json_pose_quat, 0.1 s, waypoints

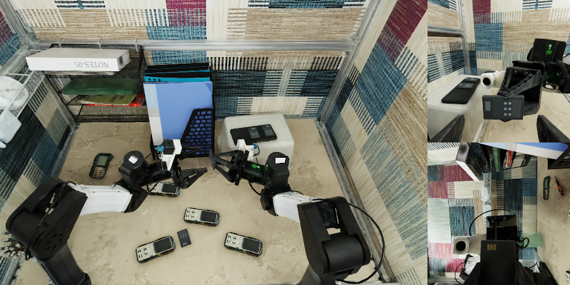R 362 -54 238, 28 96 5, -6 7 -100, 34. L 352 -3 246, 33 -94 11, -94 -33 1, 75. Camera -101 -67 879, 64 3 -77, 6 -100 1
{"right": {"position": [0.362, -0.054, 0.238], "rotation": [0.722, -0.677, 0.122, -0.075], "gripper": 0.034}, "left": {"position": [0.352, -0.003, 0.246], "rotation": [0.433, 0.548, -0.382, 0.605], "gripper": 0.075}}

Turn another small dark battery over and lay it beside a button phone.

{"right": {"position": [0.362, -0.053, 0.238], "rotation": [0.721, -0.678, 0.120, -0.079], "gripper": 0.027}, "left": {"position": [0.357, -0.020, 0.244], "rotation": [0.430, 0.553, -0.382, 0.603], "gripper": 0.076}}
